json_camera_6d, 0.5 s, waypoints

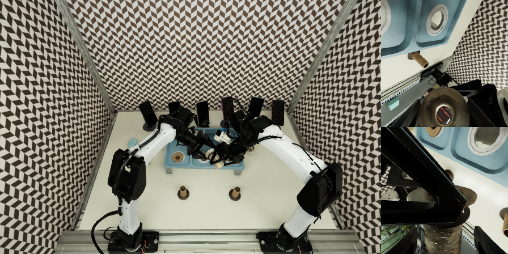R 114 145 758, -60 64 48, 74 23 63, 65. L 85 108 797, 82 51 25, 57 -75 -34, 56. Camera 892, -1 -63 -78
{"right": {"position": [0.114, 0.145, 0.758], "rotation": [-0.295, -0.735, 0.610, 0.742, 0.226, 0.631], "gripper": 0.065}, "left": {"position": [0.085, 0.108, 0.797], "rotation": [-0.015, -0.423, 0.906, 0.565, -0.751, -0.341], "gripper": 0.056}}

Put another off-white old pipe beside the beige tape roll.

{"right": {"position": [0.111, 0.140, 0.762], "rotation": [-0.047, -0.920, 0.389, 0.740, 0.230, 0.632], "gripper": 0.066}, "left": {"position": [0.086, 0.107, 0.798], "rotation": [-0.014, -0.427, 0.904, 0.563, -0.750, -0.346], "gripper": 0.038}}
